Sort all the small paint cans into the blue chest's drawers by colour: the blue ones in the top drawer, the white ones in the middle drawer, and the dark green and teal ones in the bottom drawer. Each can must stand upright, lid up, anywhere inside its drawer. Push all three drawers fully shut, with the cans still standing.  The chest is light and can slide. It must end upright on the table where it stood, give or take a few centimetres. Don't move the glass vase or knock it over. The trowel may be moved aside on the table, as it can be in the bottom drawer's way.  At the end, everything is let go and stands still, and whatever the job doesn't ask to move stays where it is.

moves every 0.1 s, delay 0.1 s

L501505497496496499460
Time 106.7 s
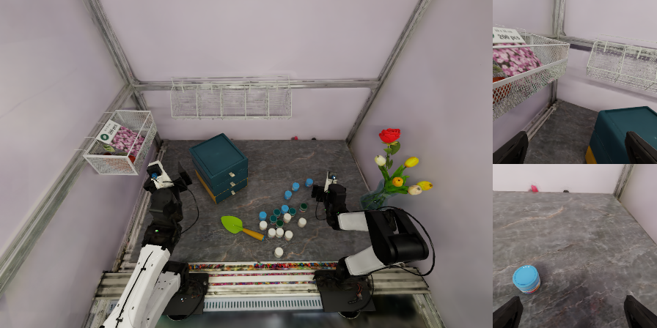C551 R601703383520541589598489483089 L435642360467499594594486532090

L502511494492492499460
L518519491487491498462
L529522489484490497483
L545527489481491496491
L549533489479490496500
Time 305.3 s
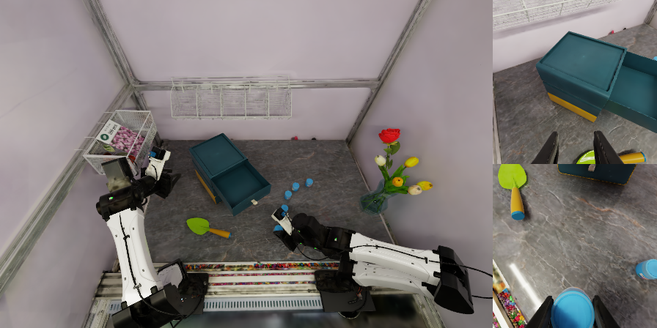C551 R535693324444570544562500578032 L445643354539551577589500455034

R479444509495493490500
R475443513496492493500
R470444518496492494500
R465446521497491495500
R457455527497490496500
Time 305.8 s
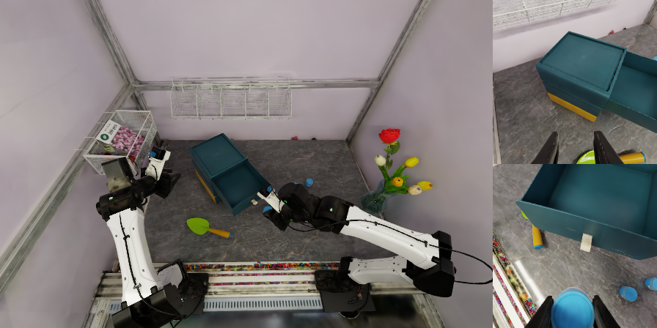C551 R522666332445574539557499582032 L445643354539551577589500455034

R452463531498489497500
R447484539498489498500
R443499544499488499500
R444519545499489499500
R445529546499489500500
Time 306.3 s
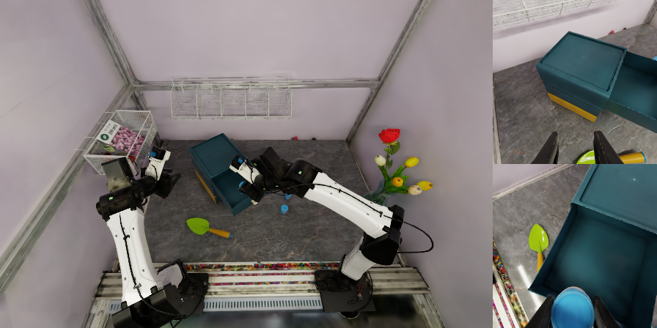C551 R500654348442574534549499587032 L445643354539551577589500455034

R453530540499490500500
R457524537500492502500
R469514527501494503500
R478509519501495503500
R487503511501496503500
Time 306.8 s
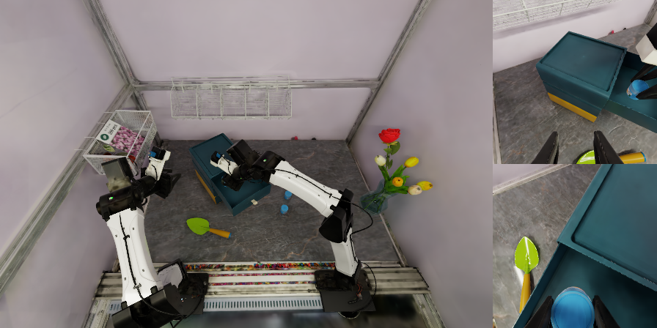C551 R484666361443577528543499590032 L445643354539551577589500455034

R491499509501497503500
R494499507501498503500
R495500507501498503500
R495501506500498503500
R496502506500498502500
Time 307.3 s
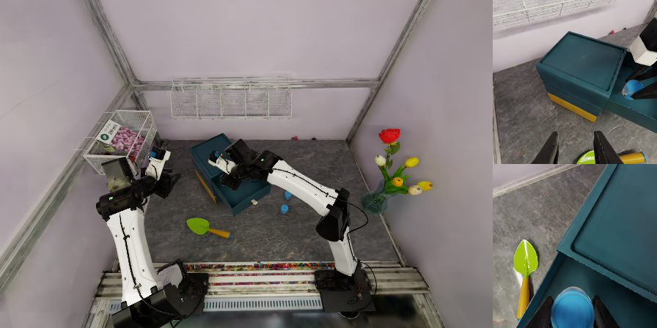C551 R482666363441576528542499591032 L445643354539551577589500455034

R497502505
R497503503
R497501501
R498497500
R498496500
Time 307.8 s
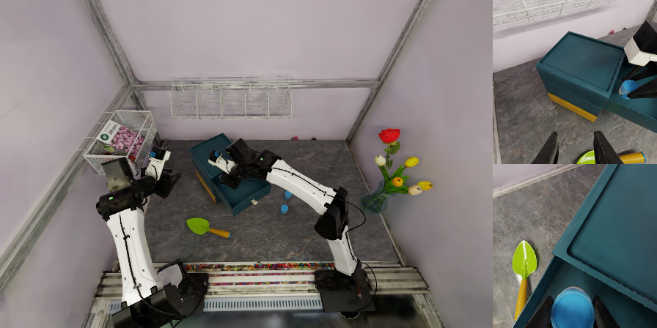C551 R482668364441576527541500591032 L445643354539551577589500455034

R499497500
hold
R501503499
R501502499
R500502499
R501502499
R500502499
R501502499
R501502499
R501502500
R501502500
R501502500
R501502499
R501502500
R498506501501500501500
R495510502502500503500
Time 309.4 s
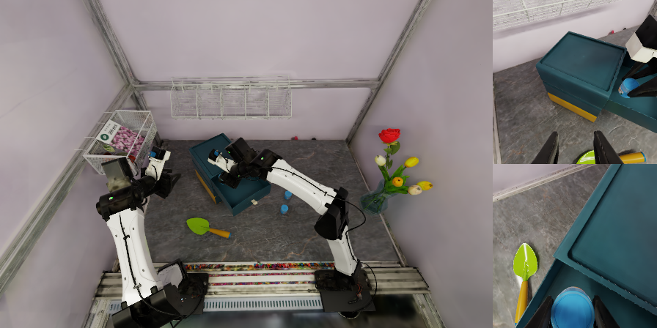C551 R481666364440575527541500591032 L445643354539551577589500455034

R496519501502500503500
R497517502503500504500
R499508501504500505500
R499497501504500505500
R502498498
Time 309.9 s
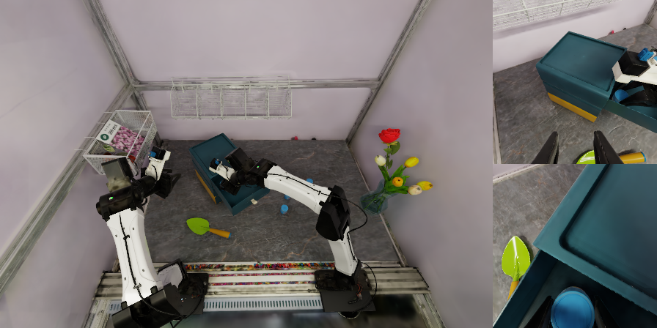C551 R481679364441576527541500591032 L445643354539551577589500455034

R503499498500500500500
R505499497
R505499496
R505499496
R505499496
R505499496
R505499496
R505499496499500499517
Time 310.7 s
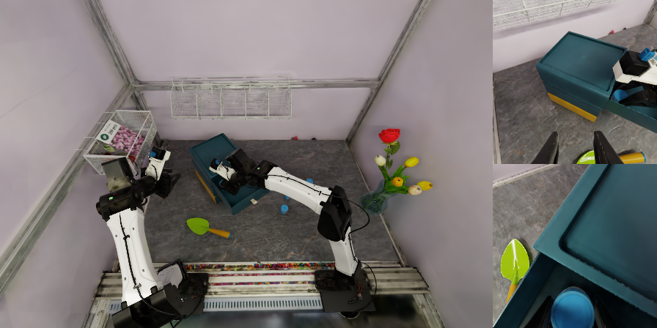C551 R481679365439574528541499591032 L445643354539551577589500455034

R505499497499500499517
R503498497500500500511
R499491500
R497489502502500503500
R496489503502500503500
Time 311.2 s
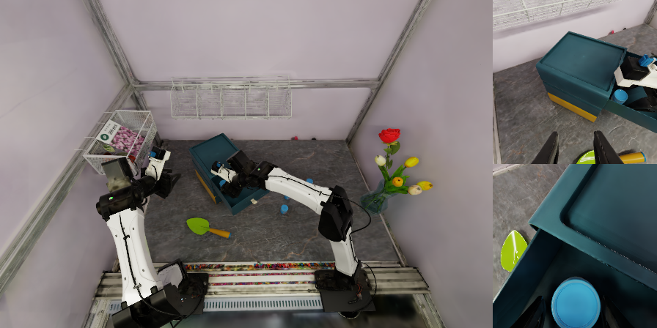C551 R483682363442577526541500591048 L445643354539551577589500455034

R500486501502500503500
R505481499
R516467493501499502500
R526457487
R542455487499499499506
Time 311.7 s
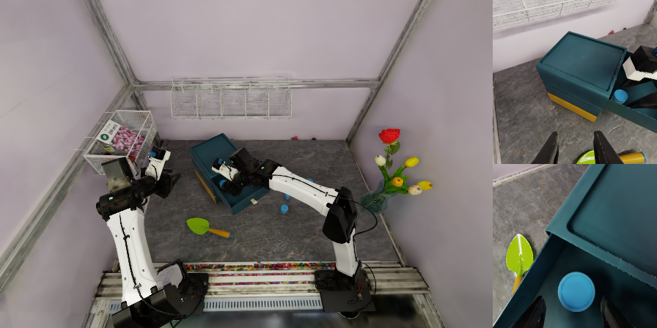C551 R485674362440575527541500591048 L445643354539551577589500455034

R555457491498501497506
R568469506497504495500
R574483516496507494500
R575500527496509494500
R573512531497509495500
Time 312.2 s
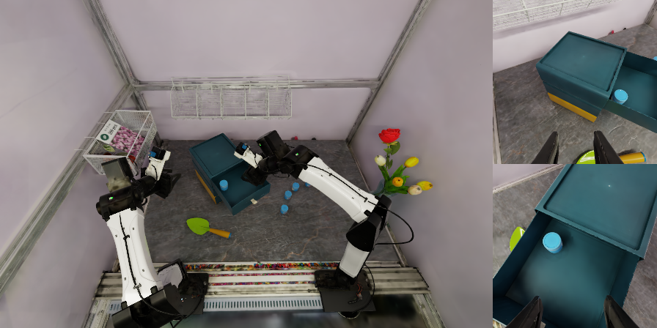C551 R508655365442574533548498588053 L445643354539551577589500455034

R569527531497509496500
R565534532499509498500
R560540532501509500500
R557540534503510502500
R554540535505510504500
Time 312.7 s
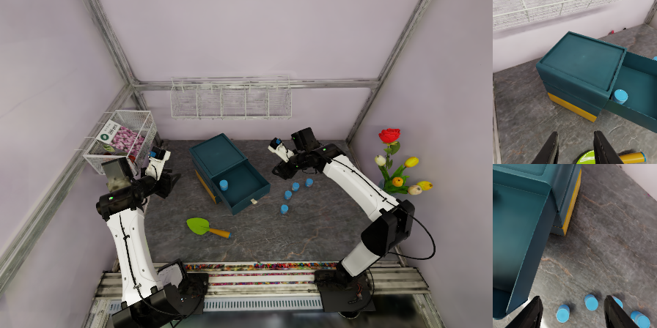C551 R539667377453579540564499577053 L445643354539551577589500455034

R554540536507510504500
R553542535508510504500
R553543534509510504500
R553544533508510504500
R554545533508510503500
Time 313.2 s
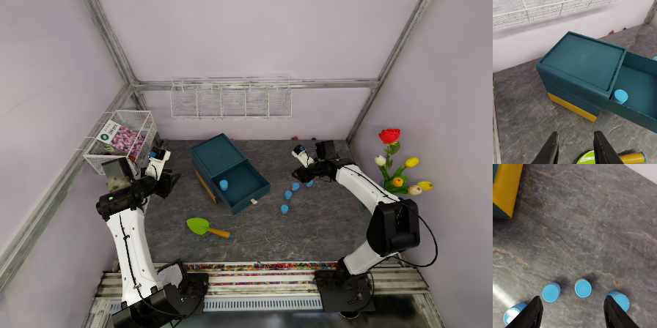C551 R565686388460577550578499563053 L445643354539551577589500455034

R547545529505509503500
R540550523502507502500
R526544513499504502500
R517536507498502502500
R507523504
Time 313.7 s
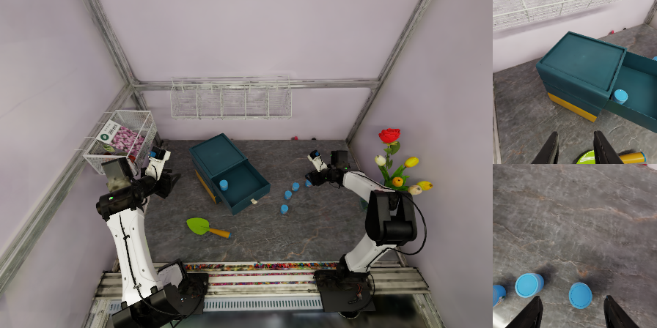C551 R584701395467575558586498551053 L445643354539551577589500455034

R501517502
R499515501
R498516499
R499516499497499501500
R499517498497499501500
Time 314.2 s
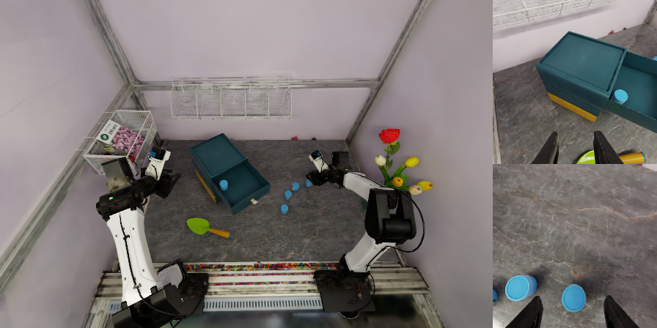C551 R585702397467574559586498550053 L445643354539551577589500455034

R499515498497499501500
R500510498
R500503500
hold
hold
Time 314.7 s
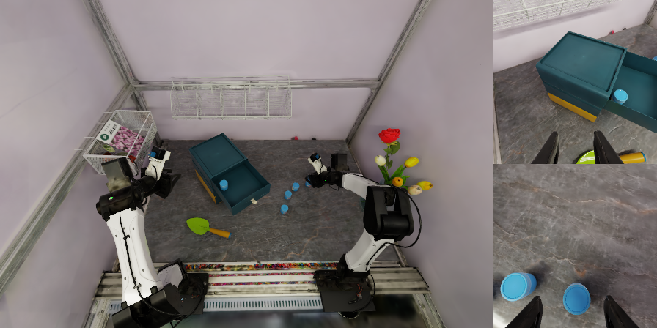C551 R585706396466575557586500551053 L445643354539551577589500455034

hold
hold
R501505503501500500500
R503510507503500499500
R503521506
R503529504
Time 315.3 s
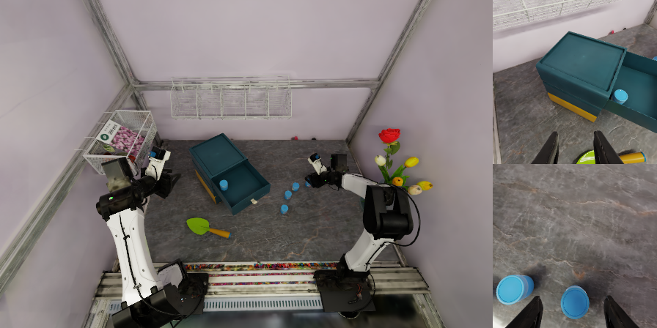C551 R585708397466574558586499551053 L445643354539551577589500455034

R502528502501500500500
R501522502500500500500
R501510503
R500503502
hold
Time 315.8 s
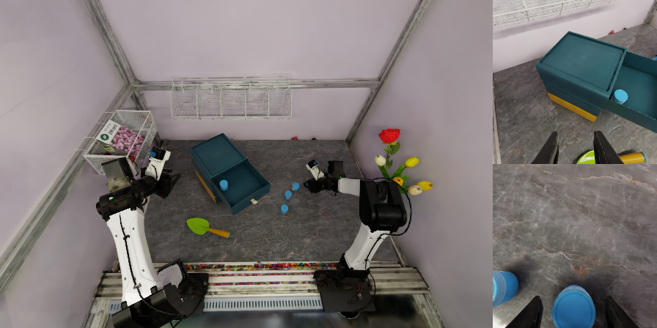C551 R586718396466575556586500551053 L445643354539551577589500455034

hold
hold
hold
hold
hold
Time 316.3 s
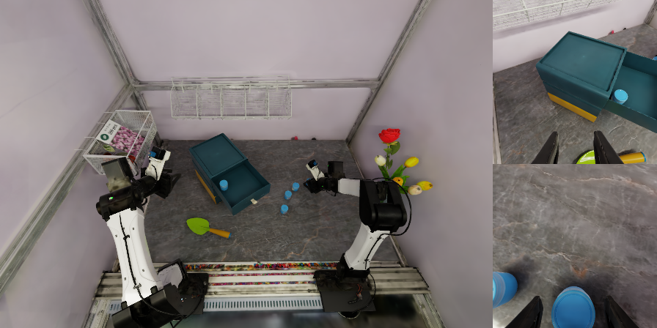C551 R586718396466575557586500551053 L445643354539551577589500455034

R500500500499500500473
R500500500499500500473
R500499500499500500484
R500500500499500500495
R500500500499500500495
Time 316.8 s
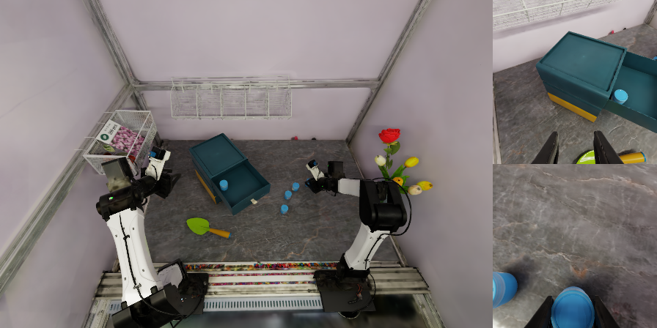C551 R586718396466575557586500551032 L445643354539551577589500455034

R500500500499500500495
R500493500499500500505
R500486500
R500478500499501500500
R501470501
R496462499501503500500
R490458497501505499500
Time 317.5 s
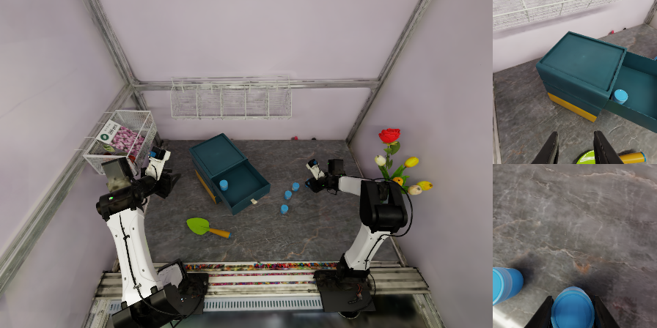C551 R585716395466577553586503551032 L445643354539551577589500455034

R478449492501507499500
R467442487500508498500
R458434484500508498500
R458430484500510498500
R459431483500512498500
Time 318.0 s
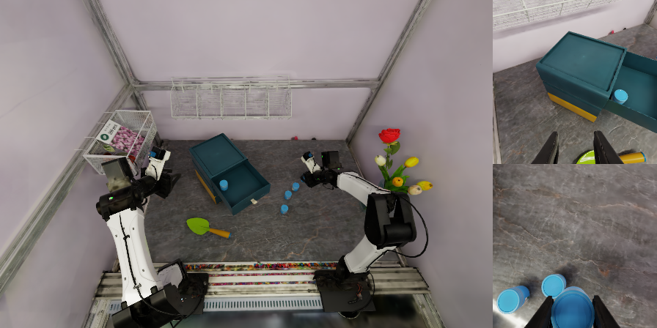C551 R573698391468577554587502549032 L445643354539551577589500455034

R460435481499513498500
R459439479499514498500
R458440479500515498500
R456443479501517498500
R454445481502518498500
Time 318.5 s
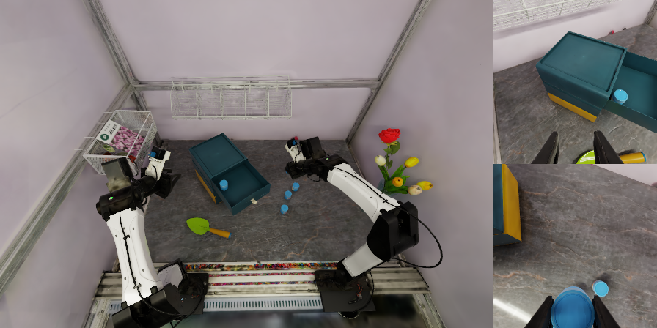C551 R550673384471577556589501545032 L445643354539551577589500455034

R451456483502520498500
R449467485501521497500
R448480485500522496500
R449486487501522495500
R456498496502522497500
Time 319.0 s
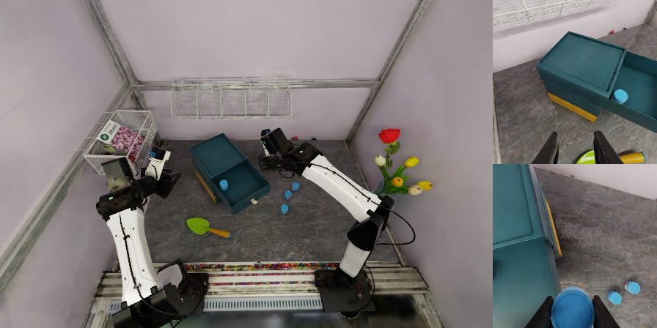C551 R518655376478576561595501533032 L445643354539551577589500455034

R462508505504521499500
R476521513504520499500
R483528519504518500500
R492524516504514499500
R495516511505510499500
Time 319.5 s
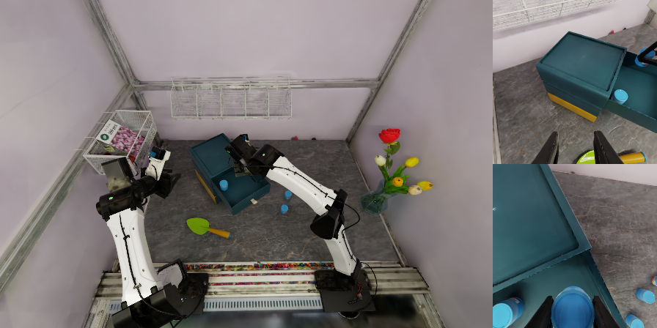C551 R504664378489578562598499519032 L445643354539551577589500455034

R498501509506507500500
R499493507507506501500
R499492506507505501500
R499493506507505501500
R499493506506504501500
